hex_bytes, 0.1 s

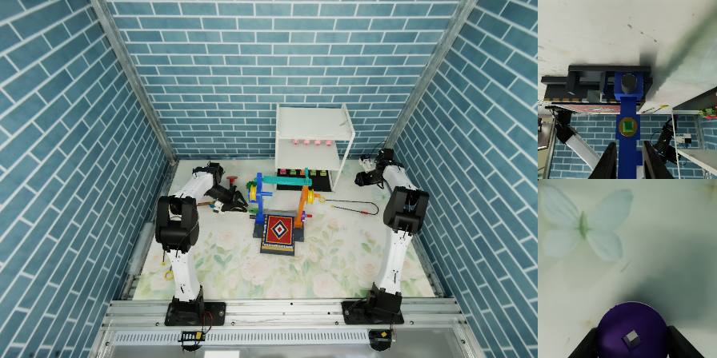R 467 858 690, -12 88 46, 98 2 22, 57. L -96 787 488, 72 69 -8, 8 4 100, 24. Camera 892, 0 78 63, 100 0 0

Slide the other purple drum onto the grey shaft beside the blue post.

8008008008017F67FFD3E800800800800800800BB1
